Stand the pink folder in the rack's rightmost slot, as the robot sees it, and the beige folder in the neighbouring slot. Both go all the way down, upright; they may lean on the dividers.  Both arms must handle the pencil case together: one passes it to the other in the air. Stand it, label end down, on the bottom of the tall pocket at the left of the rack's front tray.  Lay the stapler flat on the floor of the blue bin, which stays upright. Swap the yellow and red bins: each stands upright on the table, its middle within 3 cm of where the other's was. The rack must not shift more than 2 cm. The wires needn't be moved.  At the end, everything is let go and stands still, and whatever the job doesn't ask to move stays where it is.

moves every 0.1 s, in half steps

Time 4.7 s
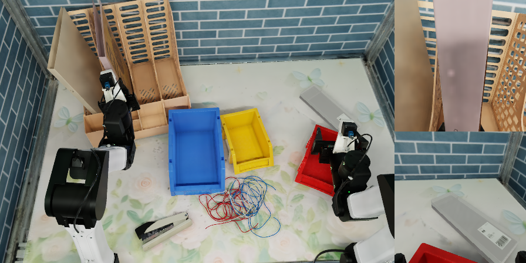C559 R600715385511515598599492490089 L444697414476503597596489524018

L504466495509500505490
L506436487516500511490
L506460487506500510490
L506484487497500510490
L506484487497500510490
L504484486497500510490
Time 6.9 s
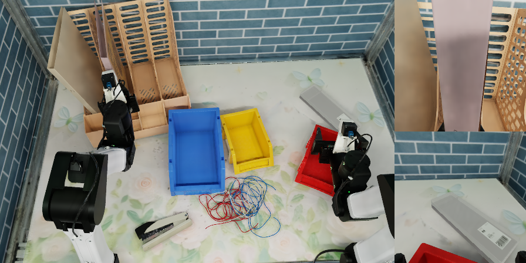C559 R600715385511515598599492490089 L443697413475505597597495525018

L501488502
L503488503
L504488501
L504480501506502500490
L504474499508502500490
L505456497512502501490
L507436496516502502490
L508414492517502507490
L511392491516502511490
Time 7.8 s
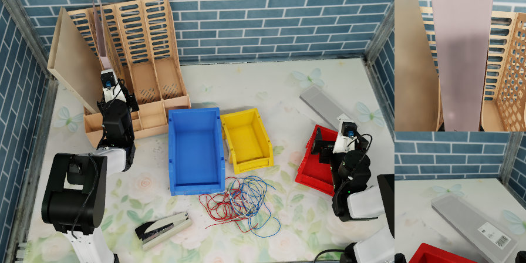C559 R600715385511515598599492490089 L443694412475504597597495526018

L514374487517502513490
L514366485517502513490
L516356480522502512490
L516350473524502511490
L517340459528502510490
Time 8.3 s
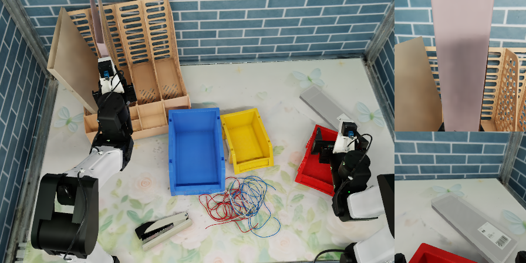C559 R600715385511515598599492490089 L445675407474495597597499526018

L519332447532502511490
L523324432532502511490
L525318424532502511490
L534320420530502510490
L541328418528502510490
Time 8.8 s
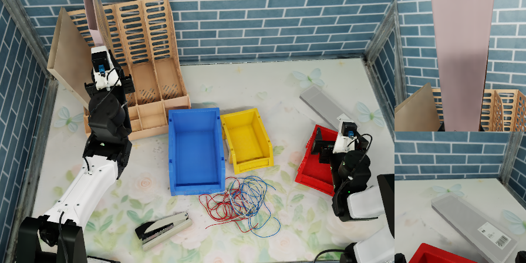C559 R600715385511515598599492490089 L450646394475478594597500525018

L571368439520500510490
L594406459514500508490
L618458499507498506490
L627496529500496506490
L624520555499494504490
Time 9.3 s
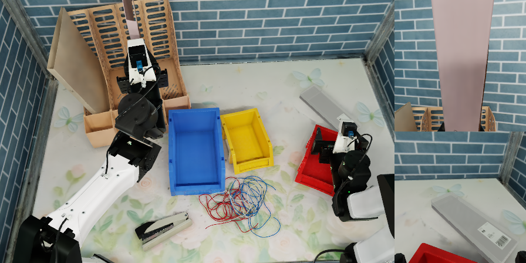C559 R600715385511515598599492490089 L473636391479472594597502522018

L620526562501492502490
L589504545506494500490
L562482530512494495490
L525462509514496494490
L506452500517498492490
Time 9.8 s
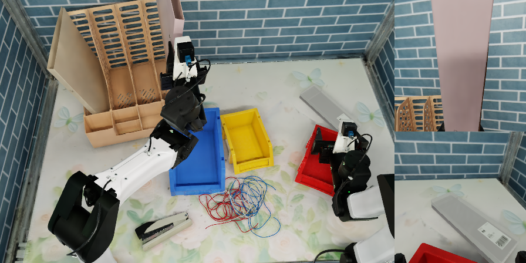C559 R600715385511515598599492490089 L489644399476475594596505526018

L502460499514502495490
L506468500511504499490
L510470503508504500490
L510472503508504500490
L510476503508504500490
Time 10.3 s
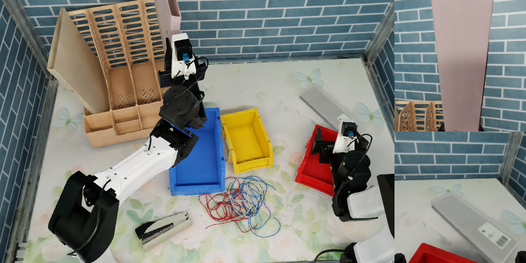C559 R600715385511515598599492490089 L488640399474472592596502527018

L510488503506506502490
L511500505501506502490
L511504505
L507504504
L503502503
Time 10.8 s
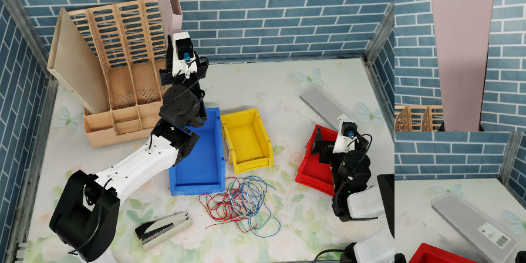C559 R600715385511515598599492490089 L490639399476470592597502525018

hold
hold
hold
hold
hold
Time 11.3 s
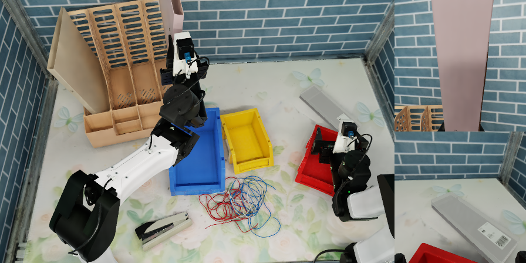C559 R600715385511515598599492490089 L490640399477471593597503525018

hold
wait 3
L497516510
L494532521498498499490
L493572542
L487606561496498501490
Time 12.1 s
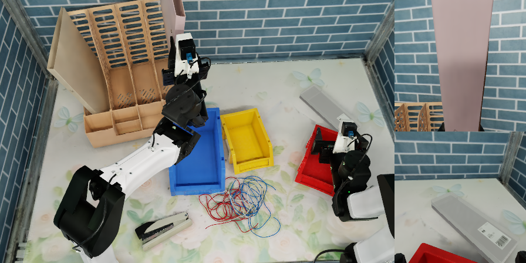C559 R600715385511515598599492490089 L490645403477472593597503525018

L484630558494500498490
L483640545492500498490
L488628528491502495490
L488608520494502492490
L484586520491500489490
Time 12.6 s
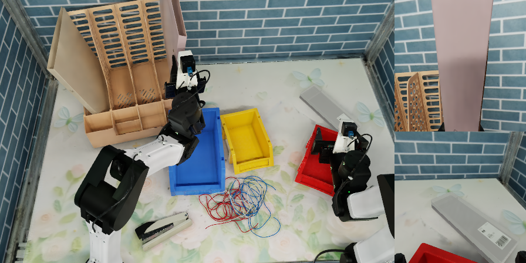C559 R600715385511515598599492490089 L489671412478481596597507524018

L479576525485498488490
L476570533477498487490
L477572539470498488490
L481576540468498489490
L484586537469498492490
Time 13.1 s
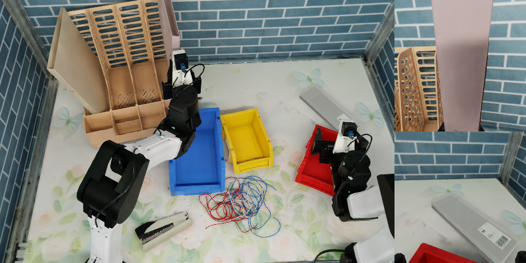C559 R600715385511515598599492490089 L487681419477495597597503523018

L486598529472498495490
L488604522476496496490
L488594513482496497490
L490576506488496497490
L489550501494496498490
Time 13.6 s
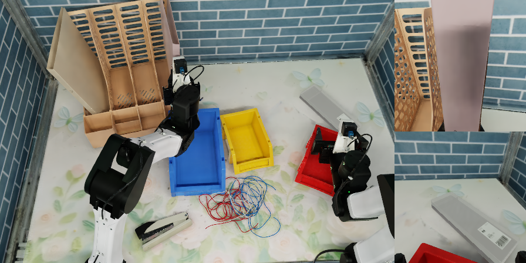C559 R600715385511515598599492490089 L486696423478507597597504522018

L488536497498494499490
L487526494
L487526494498494499490
L487524494498494499490
L487524494498494499490
L487524494498494499490
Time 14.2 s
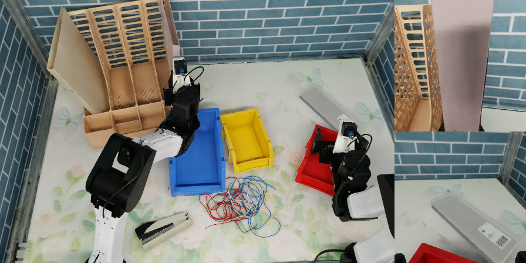C559 R600715385511515598599492490089 L486697423478507597598503522018

L487524494498494499490
L487524494498494501490
L489522495498496501490
L491522495495496503490
L492520498495496503490
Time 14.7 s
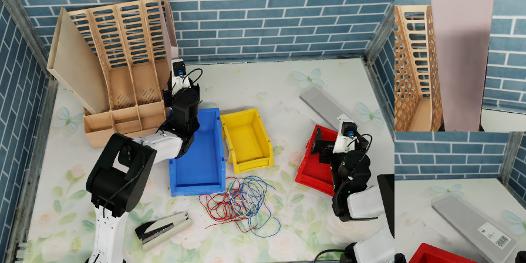C559 R600715385511515598599492490089 L486697422477505597597501523018

L492520498493496504490
L494520498493498504490
L496520499493498504490
L496520499493500504490
L496520499493500504490
L498520499493500504490
L496518499493500504490
L498518499493500504490
L498518499493500504490
L498518499493500504490
L498518499493500504490
L498518499493500504490
L498516499495500505490
L498514499495500503490
L498514499495500503490
L498514499495500503490
L499514498
L499514498
L499514498
L498512499
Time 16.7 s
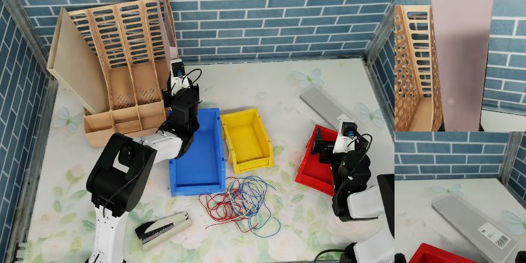C559 R600715385511515598599492490089 L485697422476505597597500524018

L500512500495500503490
L500514500495500503490
L500512500495500503490
L500512500495500503533
L500512500495500503533
L500506500498500501526
L511440505521500491500
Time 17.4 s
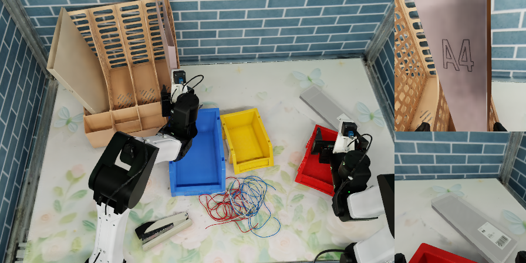C559 R600715385511515598599492490089 L483711421475518595596512524049

L514412508528502487500
L514414508528502487500
L516414488529502485500
L520416466527500487500
L522426421525500486500
